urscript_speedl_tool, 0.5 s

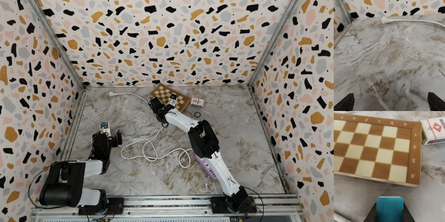R 26 924 629, 31 71 64, 90 0 -43, 28. L -318 887 471, -12 43 90, 99 7 10, 95. Camera 964, -1 82 57, 100 1 0

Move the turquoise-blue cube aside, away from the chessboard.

speedl(in_tool([0.004, -0.059, 0.002, 0.29, 0.02, -0.27]), a=5) # right
rq_move(191) # right
speedl(in_tool([0.000, 0.000, 0.000, 0.00, 0.00, 0.00]), a=5) # left
rq_move(0) # left
